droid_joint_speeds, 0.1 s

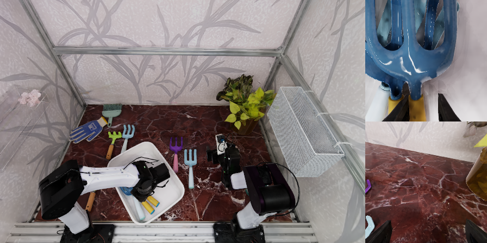R joints 7 91 19 51 -2 -8, 377 -252 82, 92 16 -36, 21 -97 11, 94. L joints -59 97 56 -52 -12 -113, 165 96 27, 14 14 -98, 80 -60 3, 35. Camera -135 -66 884, 64 -1 -77, 0 -100 1

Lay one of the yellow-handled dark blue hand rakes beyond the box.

[0.00, 0.00, 0.00, 0.00, 0.00, 0.00, 0.00, -0.01, -0.01, -0.01, -0.01, -0.04, -0.01, 0.61]
